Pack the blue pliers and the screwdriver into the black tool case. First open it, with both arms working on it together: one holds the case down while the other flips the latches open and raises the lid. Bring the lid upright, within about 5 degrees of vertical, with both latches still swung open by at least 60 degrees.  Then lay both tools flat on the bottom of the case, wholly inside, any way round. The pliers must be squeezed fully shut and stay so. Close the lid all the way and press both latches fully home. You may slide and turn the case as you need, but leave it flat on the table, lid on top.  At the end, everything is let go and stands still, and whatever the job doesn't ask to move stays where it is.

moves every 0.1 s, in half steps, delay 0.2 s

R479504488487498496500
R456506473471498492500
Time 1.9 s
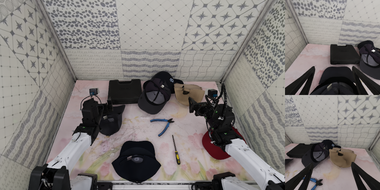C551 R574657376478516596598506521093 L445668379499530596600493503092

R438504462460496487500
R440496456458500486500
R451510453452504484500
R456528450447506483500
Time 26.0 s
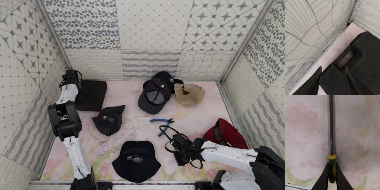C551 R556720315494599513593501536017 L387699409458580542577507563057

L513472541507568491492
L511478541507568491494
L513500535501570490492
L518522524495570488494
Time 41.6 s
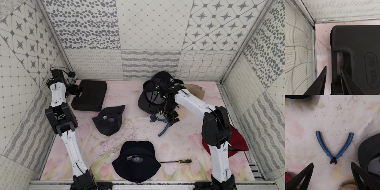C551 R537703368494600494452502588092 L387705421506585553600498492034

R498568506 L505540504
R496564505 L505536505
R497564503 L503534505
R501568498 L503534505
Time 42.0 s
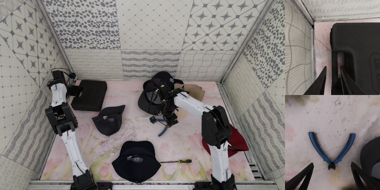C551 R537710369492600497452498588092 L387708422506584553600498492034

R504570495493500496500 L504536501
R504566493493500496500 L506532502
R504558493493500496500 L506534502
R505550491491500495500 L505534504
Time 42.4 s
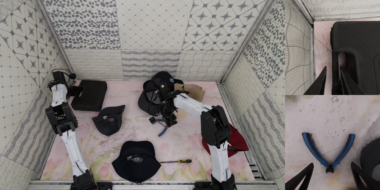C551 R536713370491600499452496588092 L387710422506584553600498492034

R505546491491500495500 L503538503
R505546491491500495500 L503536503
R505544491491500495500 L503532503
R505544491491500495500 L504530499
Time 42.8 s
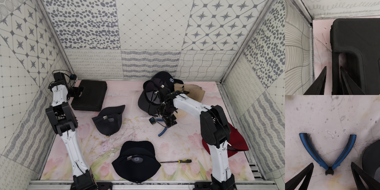C551 R536714371491600499452496588092 L386712422506584554600498492034

R505544491491500495500 L505530497
R505544491493500496500 L505530495
R503542490493500496500 L507530496494498498500
R503538490493500496500 L507530496494498498500
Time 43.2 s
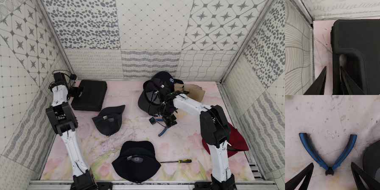C551 R536715371491600499452496588092 L386712423506584555600499492034

R503530490495500496500 L507530496494498498500
R503528490495500496500 L506530493494498498500
R503528490495500496500 L506530493494498498500
R503528490495500496500 L506530493492498498500
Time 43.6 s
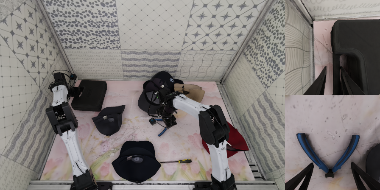C551 R536716371491600498452497588092 L386713423505583555600499492034

R505528491495500496500 L507528491492498498500
R505528491495500496500 L507528491492498498500
R503528490493500496500 L507528491492498498500
R503528490493500496500 L507528491492498498500
R505528491493500496500 L507528491492498498500
R505526491495500496500 L505528491492498498500
R503524490495500496500 L505528491492498498500
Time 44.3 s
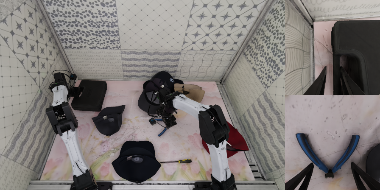C551 R536717371491600498452497588092 L386713423505583556600499492034

R505524491495500496500 L505526491492498498500
R503524490495500496500 L505526491492500500500
R503524490495500496500 L505526491492500500500
R505524491495500496500 L505526491492500500500
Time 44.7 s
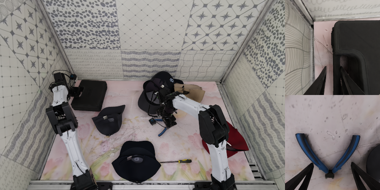C551 R536717371491600498452497588092 L386713423505583556600499492034

R505524491495500496500 L505526491492500500500
R503524490495500496500 L505526491492500500500
R503524490495500496500 L505526491492500500500
R505524491495500496500 L505526489492500498500
R505524491495500496500 L503524488492500498500
R503524490495500496500 L503522488492500498500
R505524491495500496500 L503520488492500498500
R505524491495500496500 L504510495496500499500
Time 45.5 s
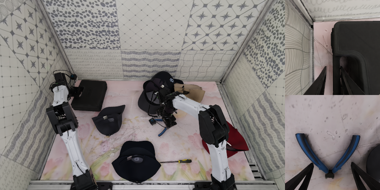C551 R536717371491600498452497588092 L386713424505583556600499493034

R503522490495500496500 L502500501499500498500
R503522490495500496500 L503494505501500498500
R503522490495500496500 L505494510501500498490
R503522490495500496500 L507494510501500498490
R505522491495500496500 L506494508500500500495
R505522491495500496500 L502494507500500500495
R504520493 L502496509500500500495
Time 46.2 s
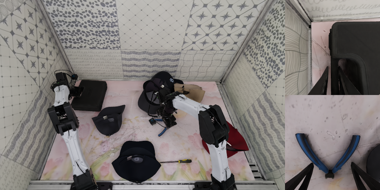C551 R536717370491600498452498588092 L387714425506583555600498492025

R504514493 L502500509
R504514495 L499502504
R502512494
R502512494 L498488501
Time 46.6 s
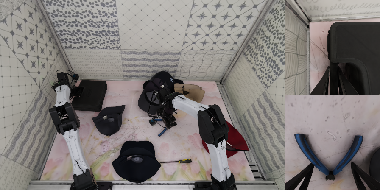C551 R536718370492600497452499588092 L388716427506584555600498492020

R502512494 L498484501
R504512495 L497484503
R504512495 L497482503
R504512495 L497480503
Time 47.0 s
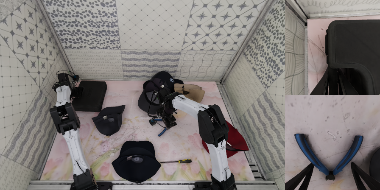C551 R536718370492600497452499588092 L388718426506584554600498492020

R504510495 L497480503
R503510497 L497480503
R503510497 L497480503
R501510496 L497480503
R501510496 L497480503
R501510496 L497478503
R503508497 L499478504
R503508497 L498478506
R503508497 L498476506
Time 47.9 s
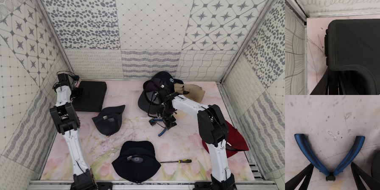C551 R536719370492600496452500588092 L388718426506584553600498493020

R501508496 L498476506
R501508496 L500476506
R501508496 L500476506
R502508499 L498476506
R502508499 L498476506
R502506499 L500476506
R501506498 L500476506
R501506498 L500476506
R501506498 L498476506
R501506498 L500478506
R501508498 L501478504506500500486
R502512499 L500478506506500500486
R502510501500500500477 L499478504506500502490
R502506501500500500477 L500478506506500502490
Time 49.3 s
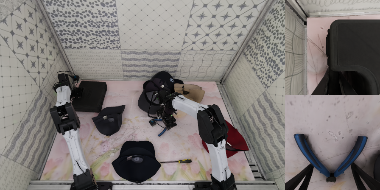C551 R537719370493600496452500588092 L388718426506584553600497493017

R499502502500500500488 L500478506506500502490
L498478506
L498478506
L498478506
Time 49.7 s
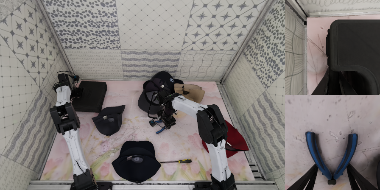C551 R537720369493600496452500588069 L388718426506584553600497493017

R499500502500500500477 L498478506
R499500502500500500477 L498478506
R499500502500500500488 L498478506
L498478506
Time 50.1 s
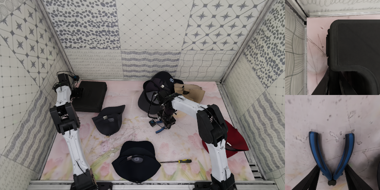C551 R537720369493600495452501588053 L388718426506584553600497493017

L496478505
L498478506
L498478506
L498478506
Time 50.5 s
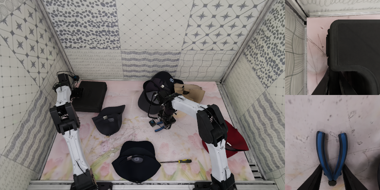C551 R537720369493600495452501588047 L388718426506584553600497493017

L498478506
L498478506
R487500496502500501509 L498478506
R477500491502500501509 L498480506
R476500489500500500505 L498480506
R479500486 L498480508
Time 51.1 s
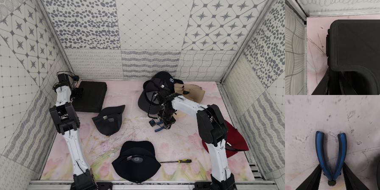C551 R537720370492600496452500588053 L388718426506584553600497493017

R477500485498500499511 L498478508
R479500486498502499511 L498478508
R479500486498502499506 L498480508
R478500483 L498478508
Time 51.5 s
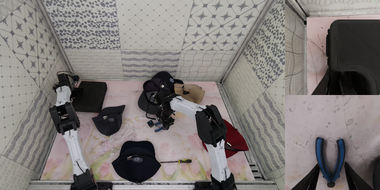C551 R534720369493600496451500587060 L388718426506584553600497493017

R478500483 L498480508
R481500486 L496478507
R484500489 L496478507
R490500493 L496478507
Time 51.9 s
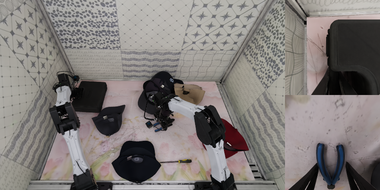C551 R532720367493600496451500587066 L388718426506584553600497493017

R491500493498502501486 L498480508
R491500493499502502486 L498480508
R491500493499502502492 L498480508
R491500495 L498480508
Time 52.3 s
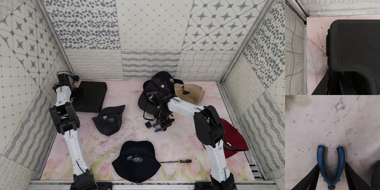C551 R531720367494600496452500588060 L388718426506584553600497493017

R490500497 L498480508
R490500497 L498480508
R490500497499502502485 L498480508
R490500497499502502485 L498480508
R490500497499502502487 L498480508
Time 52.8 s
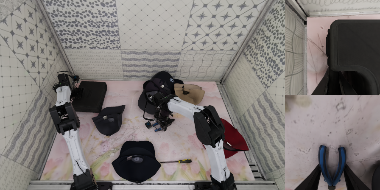C551 R531720366494600496452501588053 L388718426506584553600497493017

R490500497501502502487 L498480508
R490500497501502502487 L498480508
R491500495 L498480508
R490500497 L498480508
R491500495 L498480508
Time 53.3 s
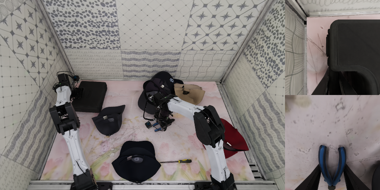C551 R531720366494600496452501588052 L388718426506584553600497493017

R490500497 L498480508
R491500495 L498480508
R491500495 L496480507
R491500495 L496480507
R491500495 L498482508
R491500495 L498482508
R491500495 L498482508
R491500495 L498480508
R491500495 L498480508
R491500495 L498482508
R491500495 L496482505
R491500495 L498482506
R491500495 L498482508
R491500495 L498482508
R491500495 L498482508
R491500495 L498482506
R491500495 L498482508
R491500495 L496482507
R493500496 L496482505
R493500496 L498482506
R491500495 L498482506
R491500495 L498482506
R489484495 L498482506
R487470494499496502490 L498482506
R459468482499490502490 L498482506
R435468473501486502490 L498484506
R421474469502480501490 L498486506
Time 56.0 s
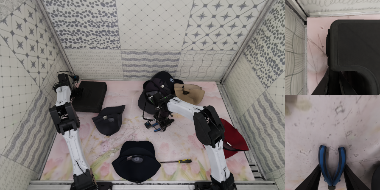C551 R530720366493600496453501588052 L388718426506584553600498493017

R421480465500478500490 L498490506
R452482478499486498490 L498492506
R458482486499482498490 L500492506
R453480489499472498490 L500492506
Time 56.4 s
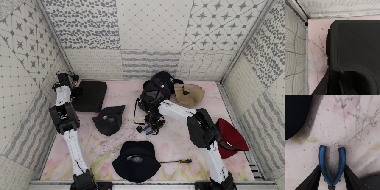C551 R515719360492600495442499581052 L388717426505584554600498493017

R443480494501462498490 L500492506
R439480489501452498490 L498492506
R444480484501448496490 L498492506
R452480486499446496490 L498492506
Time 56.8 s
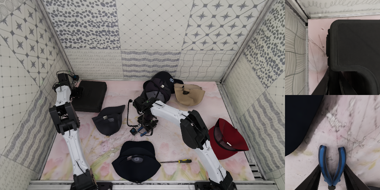C551 R505719359492600494432499573052 L388717426505584554600498493017

R465486490499450496490 L499482502502500499490
R476490491500452494490 L496476499
R496490491498466493490 L498478499
R506496493498474493490 L499472496501502496490
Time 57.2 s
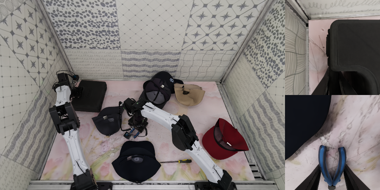C551 R493720358493600494416497554052 L388716426505584554600499493017

R512504495498480493490 L502470494
R513504498498486493490 L502474494
R513504498500490494490 L500478492500500494490
R513504498500492494490 L499480489498500493490
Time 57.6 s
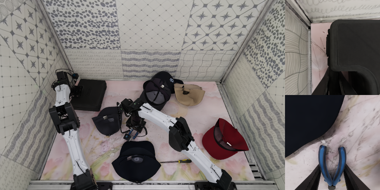C551 R491720357494600493410498544052 L388713426505584555600499492017

R513504499500494494490 L497478489498500493490
R513504499500494494514 L496478491500500494490
R513504499499496496500 L497488489498500491490
R513504499499496496496 L500496485496500491490
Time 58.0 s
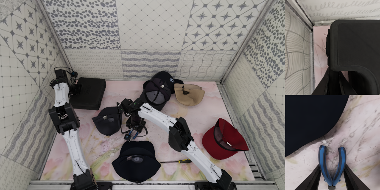C551 R491720357495600493409498542053 L388708426505583555600500492017

R515504498500496494489 L501496488498502491490
R513504499499496496510 L502502492498502491490
R510502503501496496515 L504504493498502491490
R515504500500496494508 L504502495500502492490
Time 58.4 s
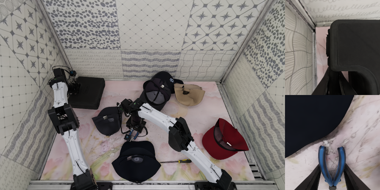C551 R491720356495600493409498542056 L387706425505584554600499493017

R522506496496498491500 L505510497500502492490
R522504496496498491500 L504512495498502491490
R522504496496498491500 L504512495498502491490
R522504496496498491500 L503512497498502491490
R521504498496498491500 L503512497500502492490
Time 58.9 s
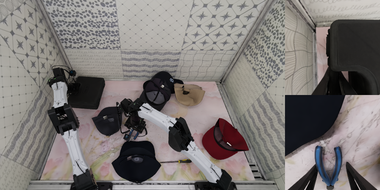C551 R490720357493600494409496542067 L387705425505584554600499493017

R522506496496498491500 L503514497500502492490
R519504499498498493500 L503522497498502491490
R519504499498498493500 L503518497498502491490
R519504499498498493500 L503516497500500492490
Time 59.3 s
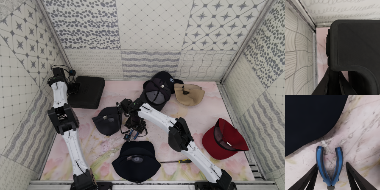C551 R491720357494600493409497541067 L387705425505584554600499492017

R519504499498498493500 L503516497500500492490
R519504499498498493500 L503518497498500491490
R519504499498498493500 L502512499500500492490
R517504499498498493500 L502510501500500492490
R516504496498498493500 L502510501500500492490
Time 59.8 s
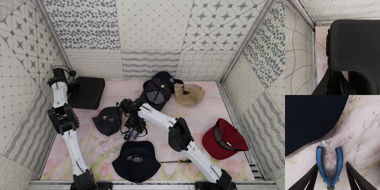C551 R490720357494600493409497541067 L387706424505584554600499492017

R516504496498498493500 L502510501500500492490
R513504499 L502516499500500492490
R510502503 L503522497498500491490
R510502503 L503522497498500491490
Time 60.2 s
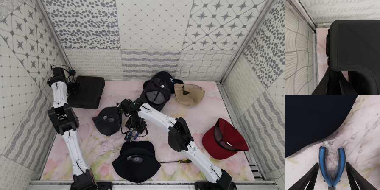C551 R491720356495600492408499540067 L387704425505583555600499492017

R510502503 L503522497498500493490
R508502502 L503522497498500493490
R508502502 L503522497498500493490
R508502502 L503522497498500493490
R507502504 L503522497498500493490
R507502504 L503520497498500493490
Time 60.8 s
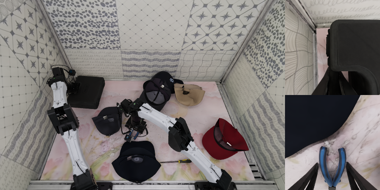C551 R492720356496600492408499540067 L387704425506583555600499492017

R507502504 L502516499
R507502504 L502510501
R507502504 L502510501
R507502504 L502510501
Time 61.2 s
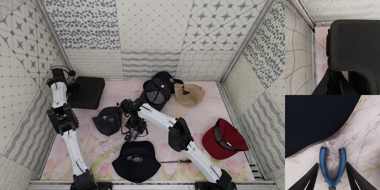C551 R492720356496600492408499540067 L387705424507584554600497492017

R510472503504502501500 L502510501
R511444499507502504500 L502512501
R513416498510502509500 L502512501
R521392506515508515500 L502510501
R527372514517514519500 L502510501
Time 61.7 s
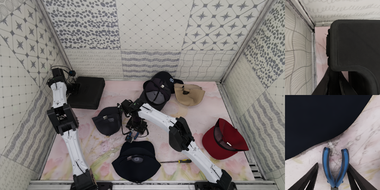C551 R494720354498599490408502540067 L387705424508583555600496492017

R528372518519518522500 L500510500
R543392525515526519500 L499486487
R558418523510534515500 L497462474
R565436521507536512500 L496442463
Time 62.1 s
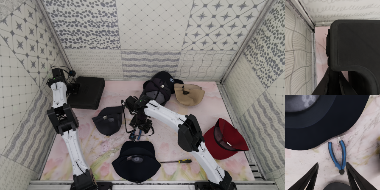C551 R500707352494600493410498543067 L387705424508584554600496492017

R565438519507538512494 L494412457
R561432519506538514494 L496394455
R558430516506538514500 L501398454
R560430515506538516500 L514414452
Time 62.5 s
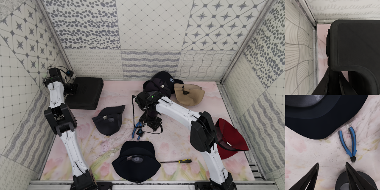C551 R513702354494600493418499557064 L385700419507584554600495494017

R565432512506538514500 L523426448
R564436510504536514500 L529436448494504498490
R566436510504538514494 L541438449494504498490
R569438507505538512494 L550440450
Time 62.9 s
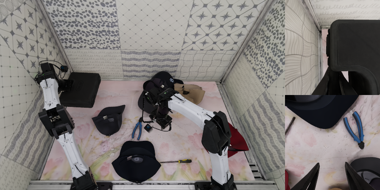C551 R524697355492599493428499570062 L385687414506583556600497494017

R568440503503536511500 L555446451
R570438501503536511500 L563448455
R573440500501538511500 L576452461
R571444497500536508500 L578462466
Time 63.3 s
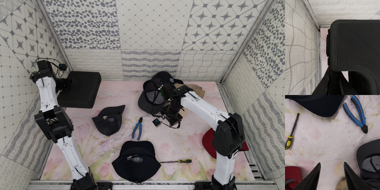C551 R537691356489599495442498582057 L389677407507583555600496494017

R570446497500536508495 L582470469
R564448493500536508495 L579478472
R561450490502534509500 L574484475497494503490
R555452491504536509500 L574490482499492504490
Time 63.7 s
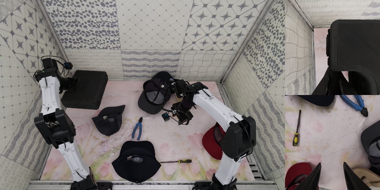C551 R550686358487599496458498591055 L402669401510583555599494490017

R548456493504536509500 L574492488501492504490
R543458494505536510500 L574496490503492505490
R539462494505536510495 L575496492503492505490
R535464493505536510495 L574496494503490505490
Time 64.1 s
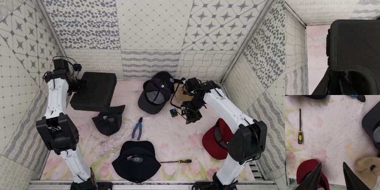C551 R560682357485599497474499597052 L416668396511584553599493490017

R533464495507536510500 L574494496505490505490
R530464496507538510500 L574494496505490505490
R530466498509538511500 L573494494504490507490
R527466499509538511500 L570494495504488507490
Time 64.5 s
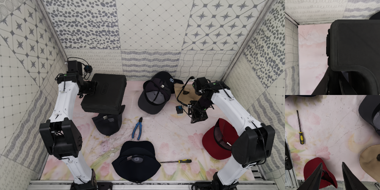C551 R568680357483599499493500600048 L432668393512584552599493489017

R527468501511538512500 L570494495505488505490
R524466503511538512500 L570496495505488505490
R524466505513538512500 L570496497505488505490
R523466509516538511494 L571496497505488505490
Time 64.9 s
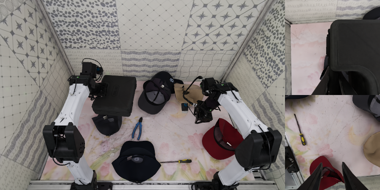C551 R574679355481598502511501599048 L447668390511585552599494488017

R523468509516538511494 L571494497507488506490
R520470510516538511500 L570494495507488506490
R520470510516538511500 L569498493507486506490
R520470510516538511500 L569498493507486506490
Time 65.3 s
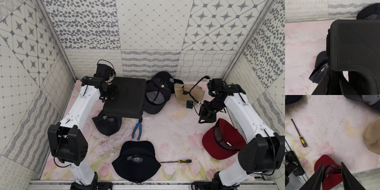C551 R579677355480598506529500596043 L461668387511585551599494488017

R521468512516538509500 L566502494507486506490
R521468512518538509495 L567506492509486507490
R521468512518540509495 L567514492509486507490
R521470512518538509500 L566520494507486506490
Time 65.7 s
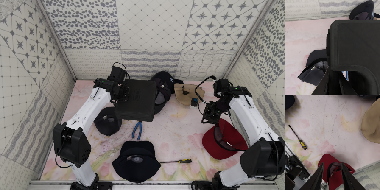C551 R584676354480597510545500589042 L475668384511585551599494488017

R523468513518538509500 L568524494507486506490
R523468513518538509500 L568528496509486507490
R523468513516538509500 L569538499508486509490
R523468513516538509500 L570548497506488508490
